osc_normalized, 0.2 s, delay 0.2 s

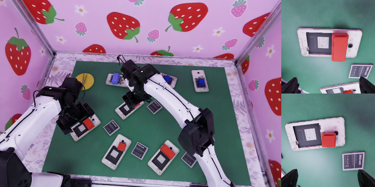R 374 24 106, 12 9 -99, 61 -79 0, 92. L 254 273 103, -2 0 -100, 69 -72 -2, 92. Camera 26 -3 805, 48 2 -88, 4 -100 0

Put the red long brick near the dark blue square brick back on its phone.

[0.000, 0.000, 0.000, 0.000, 0.000, 0.000, -1.00, 0.000, 0.000, 0.000, 0.000, 0.000, 0.000, -0.99]
